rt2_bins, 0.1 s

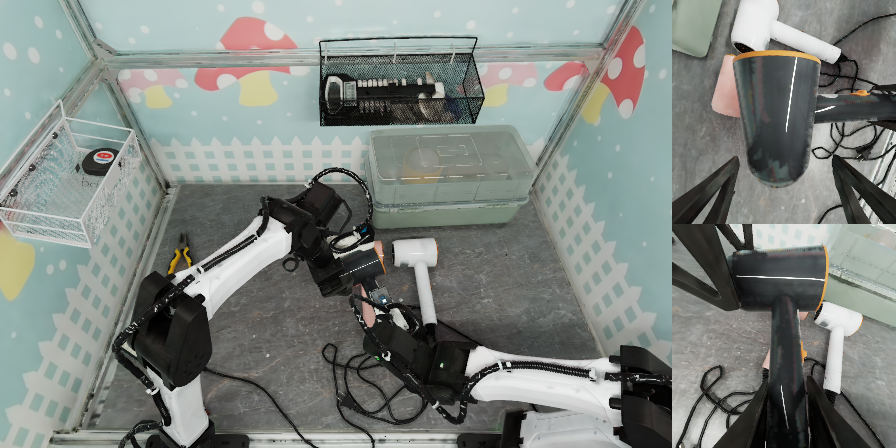R 227 -71 136, 80 16 -58, 34 -92 21, 32. L 323 29 166, 11 -39 -91, -94 -33 3, 93. Camera -121 32 893, 62 0 -78, 0 -100 0

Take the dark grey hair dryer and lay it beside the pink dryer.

0 128 128 128 128 128 128 255 129 126 125 128 128 129 0
